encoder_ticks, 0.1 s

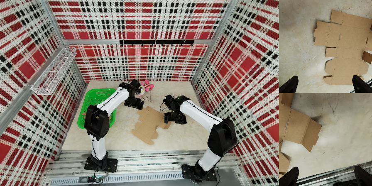R joints 32 101 82 -75 8 35, 271 -164 115, 1 -16 -99, -5 -99 16, 86. L joints -24 106 96 -66 9 -7, 358 116 149, 14 -23 -96, -34 -93 18, 87. Camera -119 70 855, 66 3 -75, 7 -100 2
2417,3194,2979,1190,2144,2444,86,1774,3259,3137,1298,2155,1974,87

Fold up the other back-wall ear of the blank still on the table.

2351,3064,2873,1284,2026,2052,87,1682,3312,3086,1381,2063,1963,87
